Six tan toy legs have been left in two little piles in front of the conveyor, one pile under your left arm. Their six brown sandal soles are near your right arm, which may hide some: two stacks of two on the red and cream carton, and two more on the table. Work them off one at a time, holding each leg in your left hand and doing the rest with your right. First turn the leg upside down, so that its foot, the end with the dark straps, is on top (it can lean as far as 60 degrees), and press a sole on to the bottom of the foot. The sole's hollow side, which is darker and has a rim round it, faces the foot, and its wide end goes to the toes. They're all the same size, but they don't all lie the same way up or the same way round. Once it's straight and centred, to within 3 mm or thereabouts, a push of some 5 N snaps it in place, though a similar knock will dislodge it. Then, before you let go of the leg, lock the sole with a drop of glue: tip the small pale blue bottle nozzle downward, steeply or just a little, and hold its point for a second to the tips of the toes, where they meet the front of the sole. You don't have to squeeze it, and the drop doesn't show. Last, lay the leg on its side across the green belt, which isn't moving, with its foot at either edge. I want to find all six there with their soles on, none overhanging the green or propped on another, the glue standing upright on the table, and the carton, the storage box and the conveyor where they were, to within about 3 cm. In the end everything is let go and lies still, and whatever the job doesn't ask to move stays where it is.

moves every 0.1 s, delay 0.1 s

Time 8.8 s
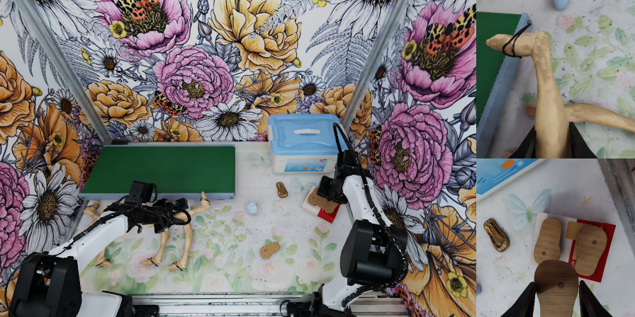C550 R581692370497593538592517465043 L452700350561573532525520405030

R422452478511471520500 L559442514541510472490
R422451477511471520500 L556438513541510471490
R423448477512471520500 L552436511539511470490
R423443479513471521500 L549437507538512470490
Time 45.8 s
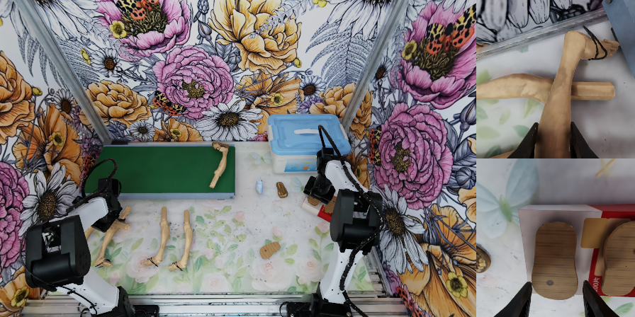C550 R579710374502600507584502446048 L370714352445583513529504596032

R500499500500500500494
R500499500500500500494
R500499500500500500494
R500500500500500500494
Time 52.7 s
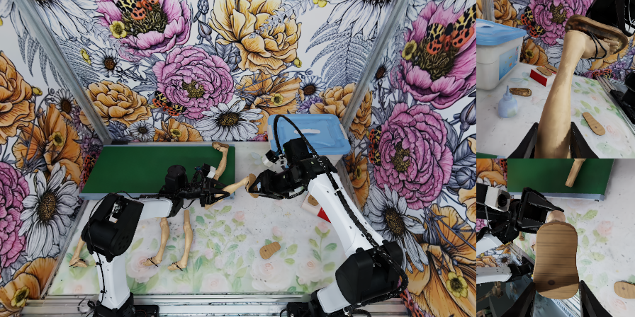C550 R514663354430569516571569516043 L494683368600507503504477403032

R487525485489494498500 L518451484516509491490
R490520488491495499500 L514461488512507493490
R492514491494496499500 L510471492509505494490
R494509494496498499500 L506481495505503496490
R496503497499499500500 L503491498502502498490
R497501498 L501495499500501499490
R498499499501499500500 L500499500499500499490
R498499499
R498499499
R498499499
R498500499
R498499499
R498500499
R498500499
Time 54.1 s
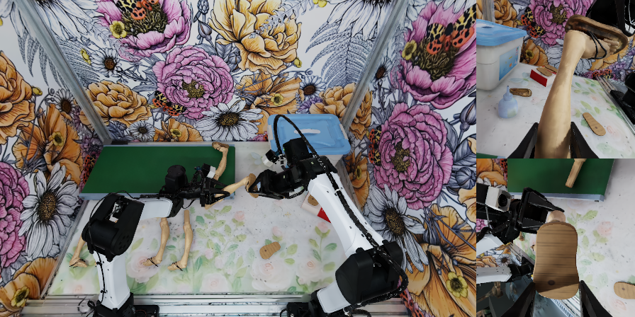C550 R514663354430569516571569516043 L494683368600506503504477403032

R498500498
R498500498
R498500498
R499501498
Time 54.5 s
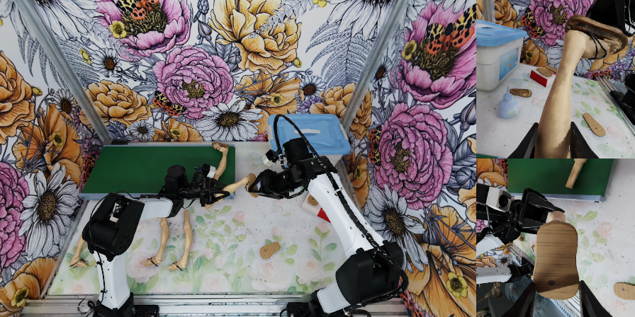C550 R514663354430569516571568516043 L494683368600506503504477403032

R499501498
R499501498
R499501498499499500515
R499501498499499500515
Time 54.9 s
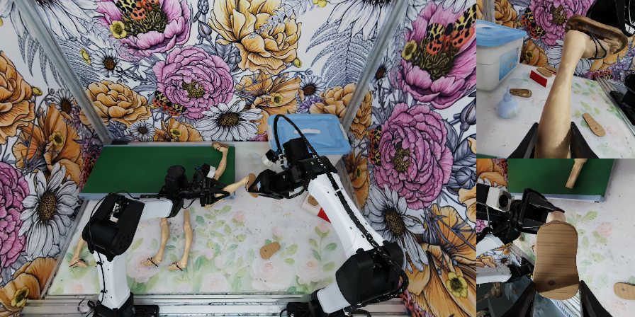C550 R514663354430569516571568517045 L494683368600506503504476403032

R501500500499500500509
R507499505499503500500
R506499505500503500500
R506499505500503500500
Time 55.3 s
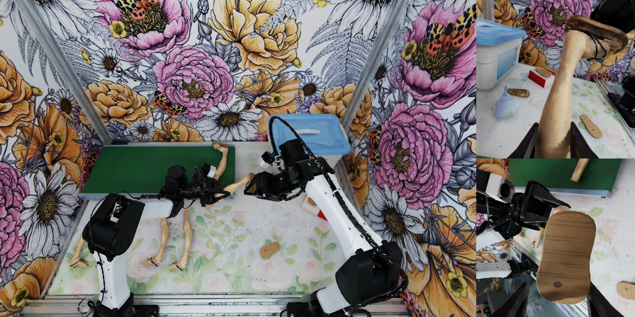C550 R512663352429569513570569519056 L494683368600505503504474404032

R508496503
R510493500500500499500
R516486510510500498500
R521478522521500497500
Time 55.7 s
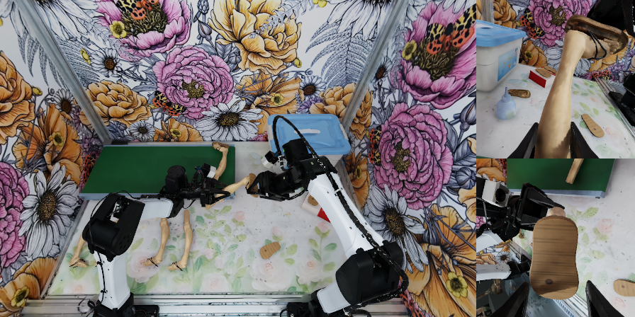C550 R515663353430570514571568517056 L494683368600505503504476403032

R527478536537503494500 L496506510490494503490
R532478545550505491500 L493512520481489506490
R533489542556508486500 L491510525481488505490
R533498540557510484500 L490504527485488504490
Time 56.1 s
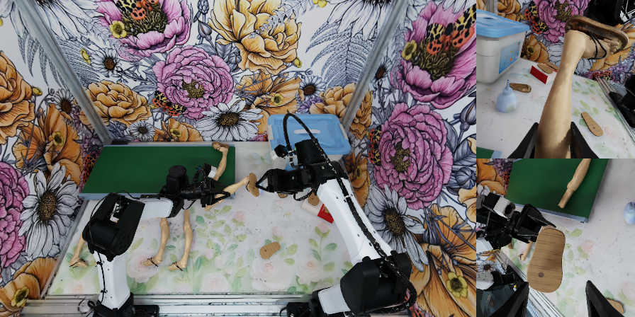C550 R522662360433566534574558533056 L494686369599509505508468406032

R526506541553511484500 L492500520491492502490
R521506543551511486500 L495500513494494501490
R513504545547511489500 L498500507497497500490
R506502544544510491500 L499499506498497500490
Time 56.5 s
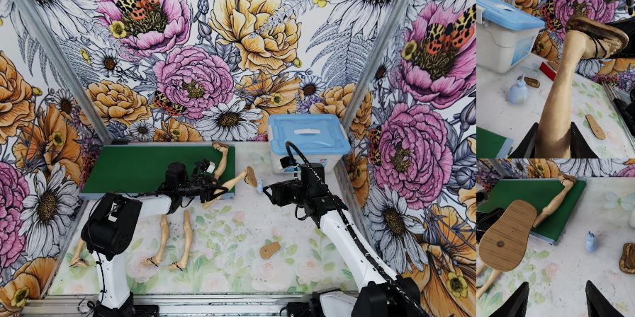C550 R530677367446554565584528546056 L492687374599513512516460410032

R499499542541509494500 L499498506
R495500542538509497500 L499498505
R496503538535510499500 L499498505
R497502535533511501500 L499497504
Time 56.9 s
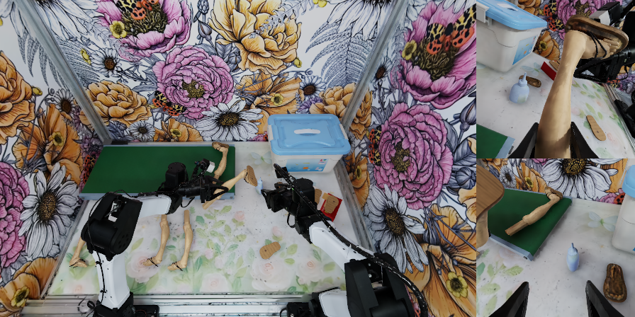C550 R529688374452542577587512547056 L491687374598513513517459410032

R499500530532512503500 L499498503
R501499526530513504500
R504506517524512503500
R505512510519511503500
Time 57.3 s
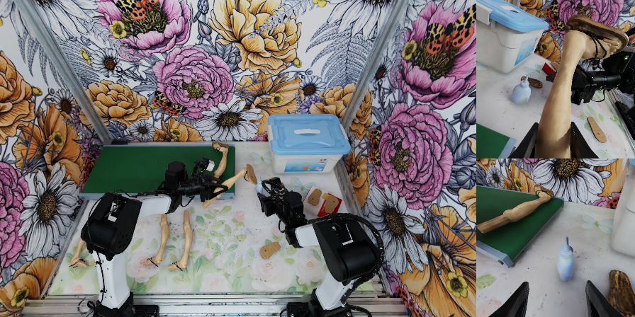C550 R527705380459530586591503542056 L491686375598513514518459411032

R505509505514509502500
R504506502509507501500
R503491503509506502500
R503484505509505502500
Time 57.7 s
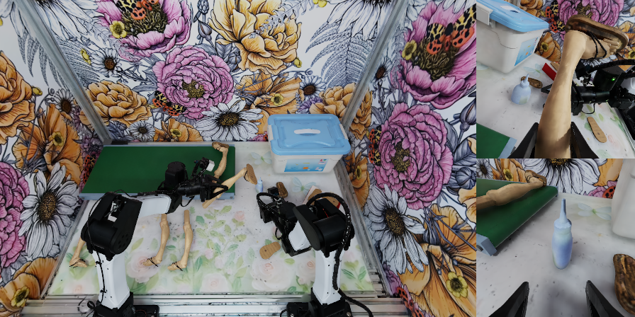C550 R528714380463528589592501538056 L491686375598513514518459411032

R502485504508504502500
R502489503506504502500
R502491502505504502500
R502491502505503501500
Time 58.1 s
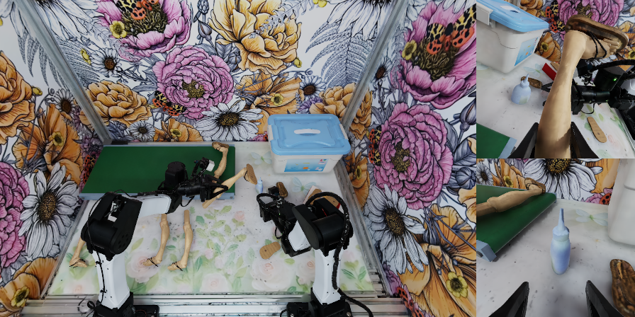C550 R528712380464525590593500537056 L491686375598513514518459411032

R502492502504503501500
R502495501502502501500
R501498501
hold
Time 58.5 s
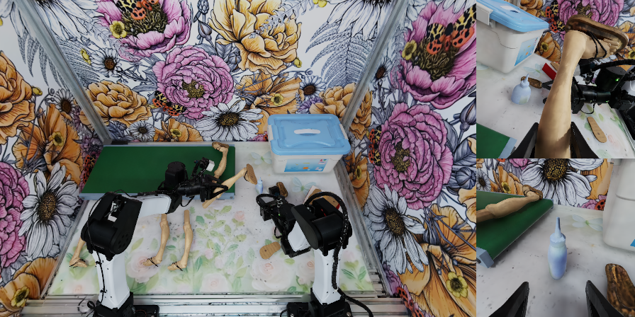C550 R529710381466521592594499535056 L491686375598513514518459411032

hold
hold
R498502503
R497504506
R495506513
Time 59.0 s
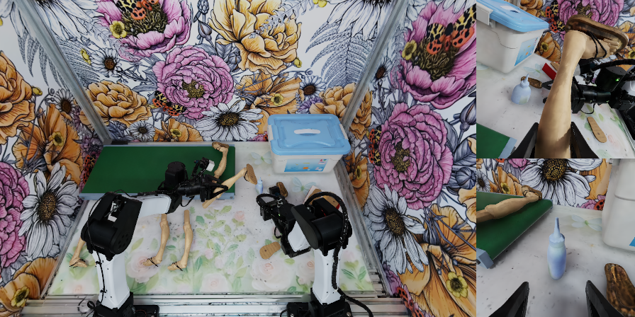C550 R529711381466522592594500535056 L491686375598513514518459411032

R492506521
R489504528
R488505530
R489506528
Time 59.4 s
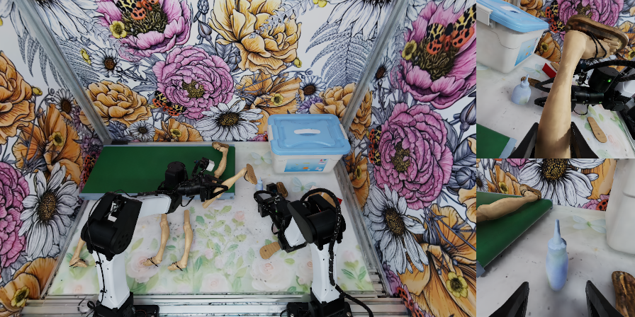C550 R527712387466520592594500535056 L491686375598513514518459411032

R491506525
R494506518
R496506513
R497506507
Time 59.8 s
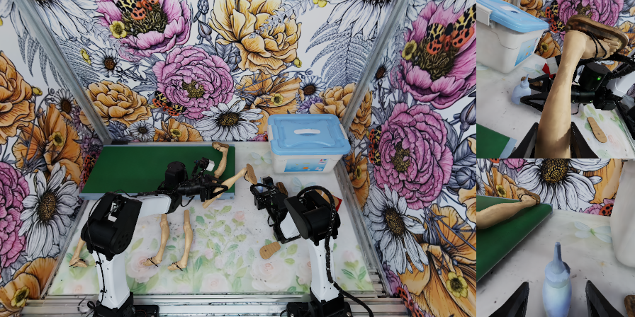C550 R524712394466519592594500535056 L491686375598513514518459411032

R498506504
R499504503
R499503503
R499503504
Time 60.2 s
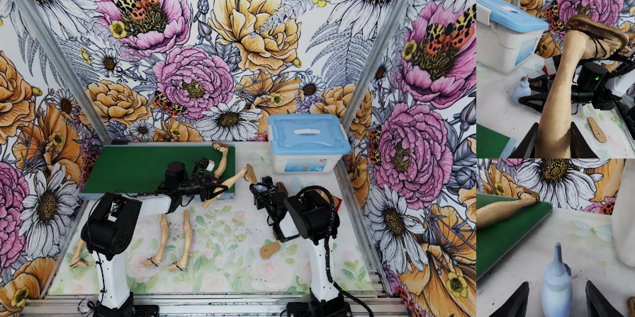C550 R524713395466520592594500535056 L491686375598513514518459411032

R499503504
R499502503
R500502501
hold
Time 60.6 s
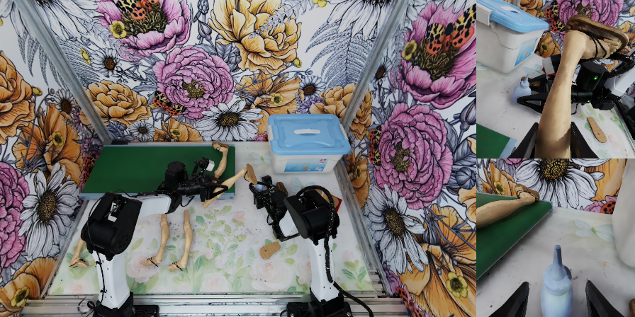C550 R523714396466521592594500535056 L491686375598513514518459411032

hold
hold
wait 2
R500499501501500500495
R500499501501500500495
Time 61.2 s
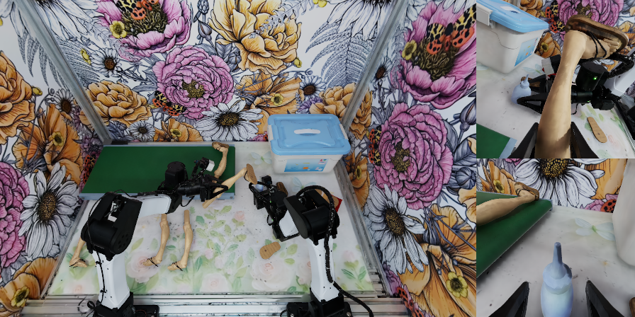C550 R523714396466522591594500535055 L491686375598513514518459411032

R500499500501500500494
R500498500501500500494
R500498500501500500494
R500498500501500500494
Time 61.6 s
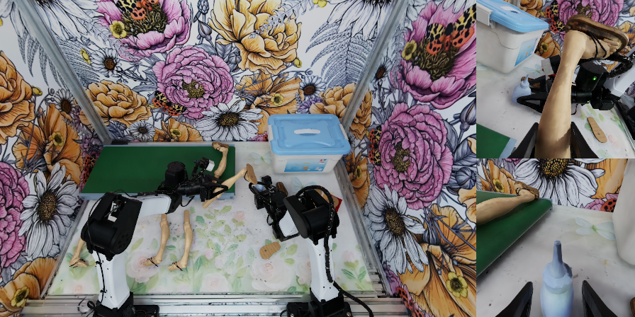C550 R523714396466522591594500535048 L491686375598513514518459411032

R500498500501500500494
R500498500501500500494
R500498500501500500494
R500499500501500500494
